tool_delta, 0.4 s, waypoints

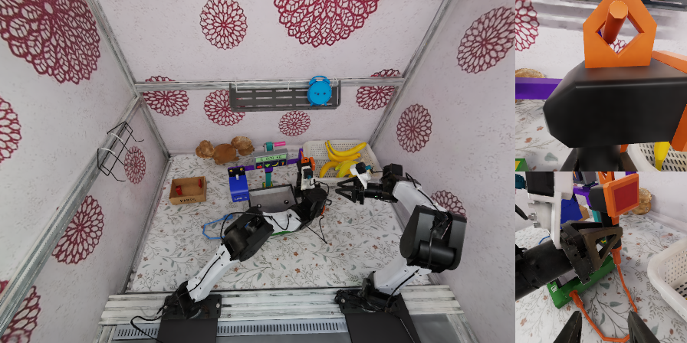R 315 690 491, -87 34 37, 45 19 88, 39. L 178 707 571, -9 2 100, 99 -9 9, 28. Camera 881, -1 77 64, 100 2 0

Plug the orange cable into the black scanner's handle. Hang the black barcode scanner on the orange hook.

R502499499500500500501 L499488509502506508472
